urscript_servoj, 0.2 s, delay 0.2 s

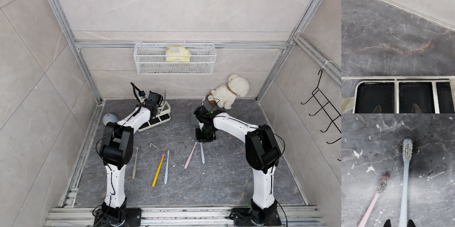R joints 29 119 90 -56 0 28, 365 -105 60, 8 5 -100, 1 -100 -5, 17. L joints -18 120 93 -27 -27 -35, 530 218 126, 63 27 -72, 43 -90 3, 26. Camera -122 86 885, 64 -1 -77, -1 -100 1
servoj([0.5011, 2.0688, 1.5662, -0.9707, -0.0046, 0.4858]) # right
rq_move(209) # right
servoj([-0.3147, 2.0886, 1.6233, -0.4783, -0.4785, -0.6041]) # left
rq_move(186) # left

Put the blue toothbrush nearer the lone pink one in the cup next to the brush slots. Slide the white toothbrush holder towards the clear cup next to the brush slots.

servoj([0.4936, 2.2188, 1.6139, -0.9583, 0.0009, 0.4943]) # right
rq_move(212) # right
servoj([-0.3040, 2.1731, 1.6565, -0.4708, -0.4752, -0.6038]) # left
rq_move(185) # left
